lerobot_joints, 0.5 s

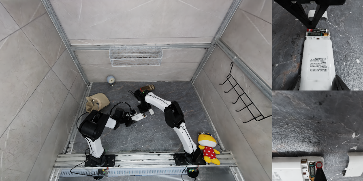R joints 39 138 118 -71 1 16, 360 -16 36, -1 -4 -100, 40 -92 3, 0. L joints -22 106 31 30 34 29, 305 75 16, 33 -75 -58, -91 -40 0, 53. Camera -105 55 907, 63 0 -78, -1 -100 -1
{"right_j1.pos": 39.1, "right_j2.pos": 138.4, "right_j3.pos": 118.0, "right_j4.pos": -71.4, "right_j5.pos": 1.5, "right_j6.pos": 15.7, "right_grip.pos": 0, "left_j1.pos": -22.3, "left_j2.pos": 105.6, "left_j3.pos": 31.3, "left_j4.pos": 30.4, "left_j5.pos": 34.3, "left_j6.pos": 28.8, "left_grip.pos": 55}

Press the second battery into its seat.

{"right_j1.pos": 39.6, "right_j2.pos": 139.4, "right_j3.pos": 114.1, "right_j4.pos": -71.9, "right_j5.pos": 1.2, "right_j6.pos": 16.1, "right_grip.pos": 0, "left_j1.pos": -22.3, "left_j2.pos": 105.6, "left_j3.pos": 31.3, "left_j4.pos": 30.4, "left_j5.pos": 34.3, "left_j6.pos": 28.8, "left_grip.pos": 41}
